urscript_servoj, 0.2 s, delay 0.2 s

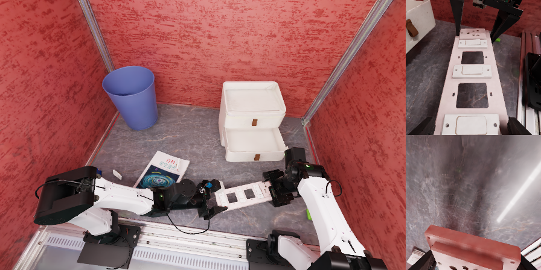R joints -2 63 48 -66 -13 69, 191 -274 127, 17 21 -96, -92 -31 -23, 70. L joints -69 87 32 32 3 -3, 137 -92 138, 27 -88 -38, -95 -32 6, 69. Camera -114 -32 821, 62 4 -78, 10 -99 2
servoj([-0.0332, 1.0913, 0.8388, -1.1502, -0.2252, 1.2080]) # right
rq_move(53) # right
servoj([-1.2099, 1.5142, 0.5579, 0.5644, 0.0558, -0.0548]) # left
rq_move(56) # left

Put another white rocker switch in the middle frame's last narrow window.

rq_move(101) # right
servoj([-1.2260, 1.3398, 0.6225, 0.2565, 0.0021, -0.0129]) # left
rq_move(28) # left
